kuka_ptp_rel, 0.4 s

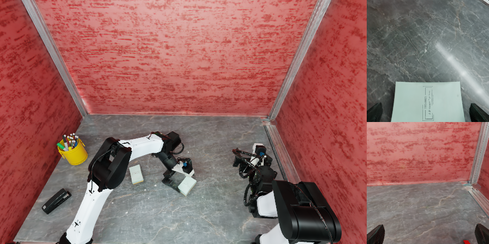R joints -3 89 12 74 0 3, 369 -323 153, 100 -4 -6, -4 -100 -3, 95. L joints -35 136 102 -58 47 92, 289 -50 34, -44 -59 -68, -80 60 0, 96. Camera -117 -52 815, 71 1 -71, 2 -100 0

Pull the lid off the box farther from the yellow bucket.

L: PTP_REL {A1 -0.04, A2 0.05, A3 0.07, A4 -0.03, A5 0.00, A6 -0.05}
